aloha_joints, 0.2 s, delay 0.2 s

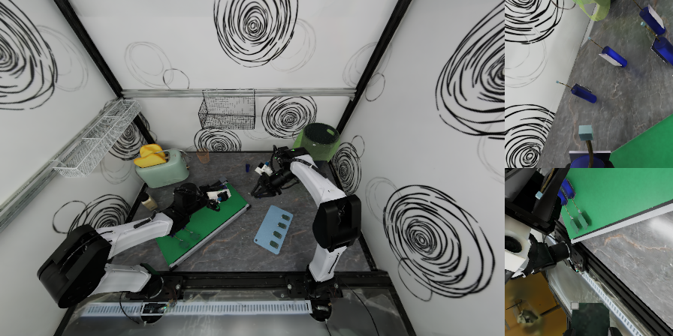R joints 15 105 96 -84 -54 2, 285 -85 233, -24 78 -58, 7 -58 -81, 22. L joints -30 83 35 29 11 54, 351 61 173, 70 -63 -32, -61 -30 -73, 19. Camera -55 -71 801, 64 0 -77, 0 -100 0
[-0.527, 1.449, 0.613, 0.503, 0.191, 0.949, 0.20, 0.256, 1.840, 1.673, -1.464, -0.945, 0.035, 0.24]

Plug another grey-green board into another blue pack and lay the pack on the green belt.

[-0.727, 1.456, 0.492, 0.912, -0.294, 1.107, 0.00, 0.321, 1.787, 1.581, -1.220, -1.181, 0.552, 0.00]
